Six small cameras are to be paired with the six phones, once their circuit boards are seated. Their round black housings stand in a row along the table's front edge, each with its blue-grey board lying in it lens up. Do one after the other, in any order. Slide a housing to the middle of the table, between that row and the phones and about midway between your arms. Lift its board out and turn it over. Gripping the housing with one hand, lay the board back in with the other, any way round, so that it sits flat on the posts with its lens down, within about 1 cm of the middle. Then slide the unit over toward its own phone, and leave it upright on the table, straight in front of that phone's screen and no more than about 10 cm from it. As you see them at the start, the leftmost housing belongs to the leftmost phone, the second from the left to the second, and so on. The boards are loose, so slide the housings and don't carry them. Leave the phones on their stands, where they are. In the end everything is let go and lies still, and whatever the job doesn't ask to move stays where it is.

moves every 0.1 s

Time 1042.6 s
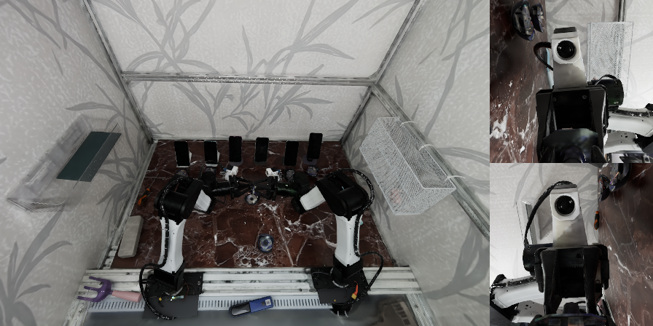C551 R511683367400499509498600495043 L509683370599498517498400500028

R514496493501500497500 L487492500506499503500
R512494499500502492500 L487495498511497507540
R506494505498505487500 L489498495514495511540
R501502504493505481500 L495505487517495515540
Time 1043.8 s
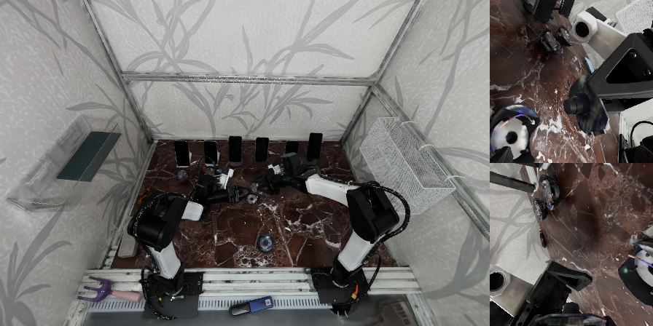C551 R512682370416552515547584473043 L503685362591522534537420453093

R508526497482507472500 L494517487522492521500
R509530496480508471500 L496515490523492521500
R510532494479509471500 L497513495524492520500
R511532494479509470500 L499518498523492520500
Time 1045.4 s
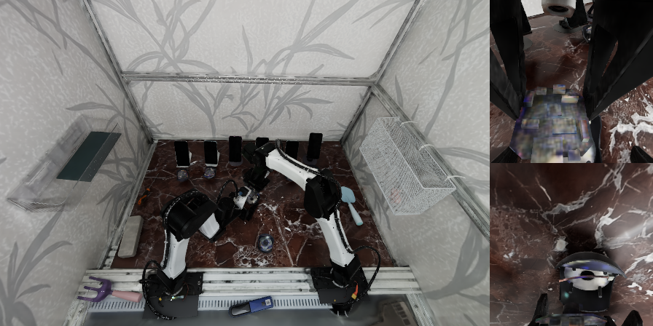C551 R509697370479598492579512439043 L509703364565532569574496433085

R508516493494503492500 L500505502503497502500
R508516493494503493500 L499504501503498502500
R507515493494503494500 L499505499502498502500
R507515494495503494500 L499507498
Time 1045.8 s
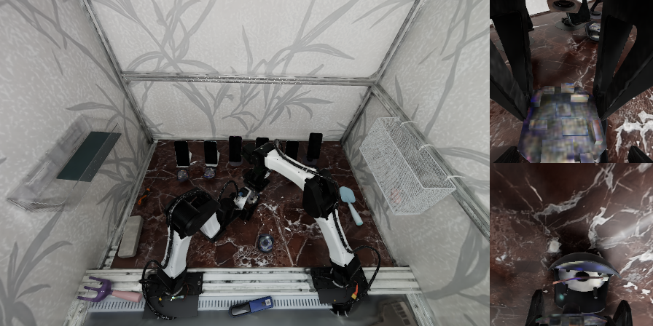C551 R510698369482598490578508438043 L508705365564532570575497434083

R506513496496503495500 L499507498
R504508497497502496500 L500504498
R502503498 L500500498
L500499498
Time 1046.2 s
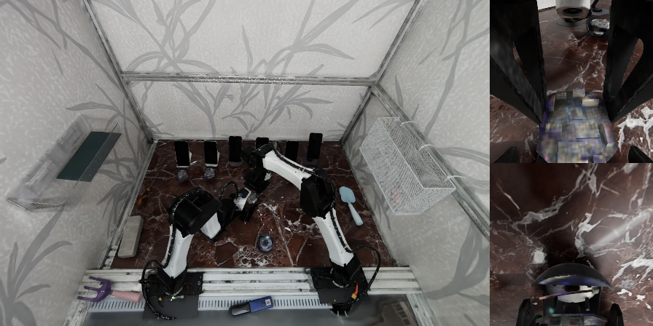C551 R512701368486598487577503436043 L508707365563533570575498434083

L500499498
L500500498
L500501497
L499501498
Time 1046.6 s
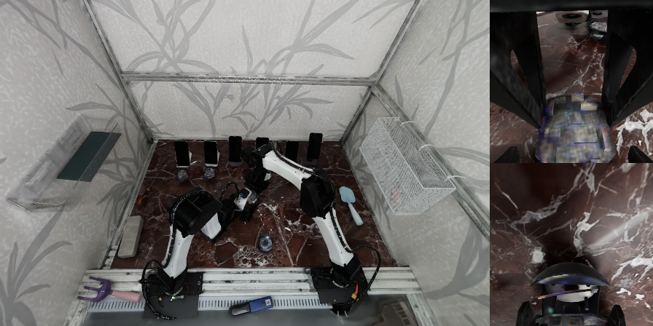C551 R512701368487598487577502436043 L509706365563531571575499434083

L499502498
L498503498
L498504498
L499503498
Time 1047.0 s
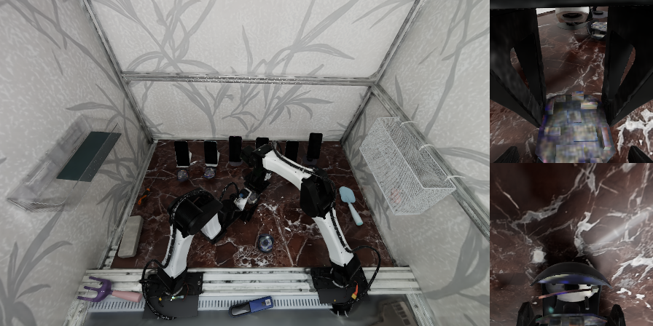C551 R511701368486598487577502436043 L508706364562531572576499435083

L499502498
hold
hold
hold
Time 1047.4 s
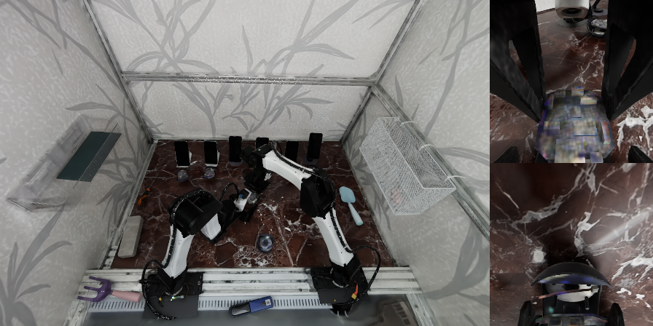C551 R511701368486598487577502436043 L508706364562532572576499435083

hold
R501504500500502501500 L501500500499500500469
R501508500500505501500 L501500500499500500469
R502508500500505500500 L501500500499500500484
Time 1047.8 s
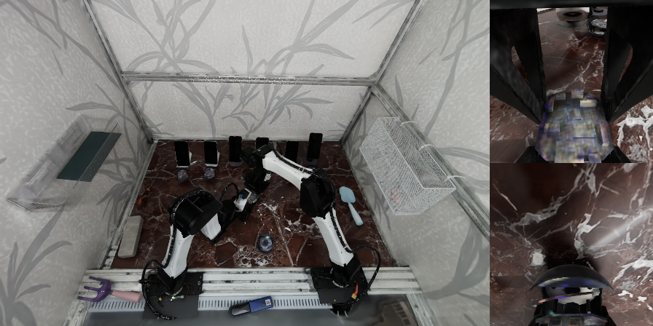C551 R512702367487598487576502435043 L508706364562532572576499435057

R502508499500505500500
R501506501501505501500
R501508500500505501500
R501506500500505501500 L501500500500501500506
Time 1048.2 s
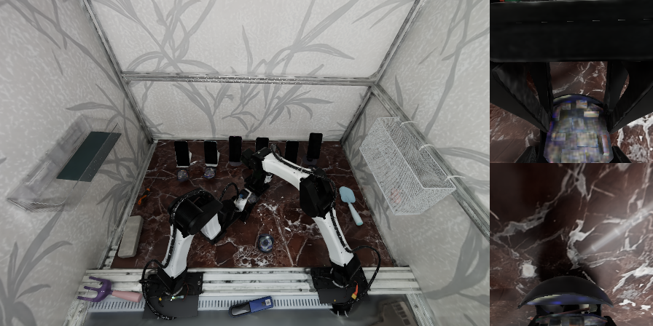C551 R512705367487598487574501433043 L508706364562532572576499435057

R499503502501504502500 L501499500
R499504503502503502500 L501498500
R499503502
R500502501
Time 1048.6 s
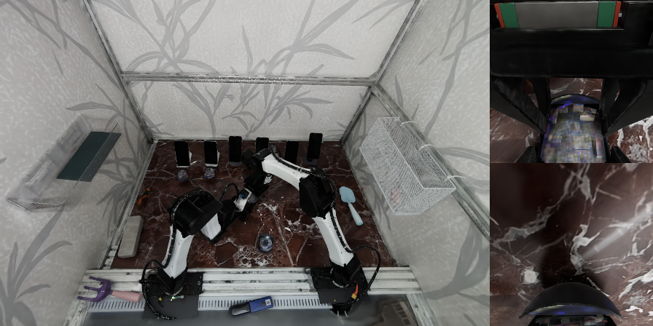C551 R511706368486598488573502431043 L508706364562532571576499435057

hold
hold
hold
R502499499
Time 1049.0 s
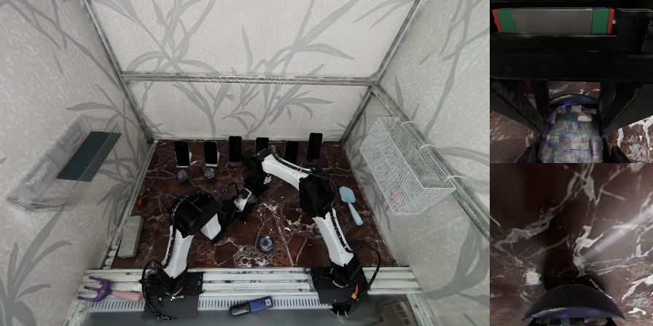C551 R511707368485598489573503431043 L508706364562533571576499435057

R502499499
R502499499
R501499500
R501499500
